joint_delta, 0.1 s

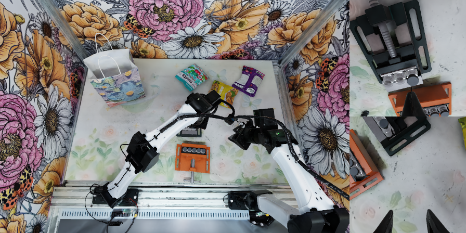R joints 9 77 57 -51 -20 -43, 274 -206 134, 26 38 -89, 82 -58 -1, 42. L joints -46 135 131 -82 0 -31, 325 -39 105, 5 -4 -100, -27 -96 2, 0. Camera 58 51 912, 35 0 -94, 4 -100 1

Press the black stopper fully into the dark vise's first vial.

R500500500500500500501 L499538536478505489500
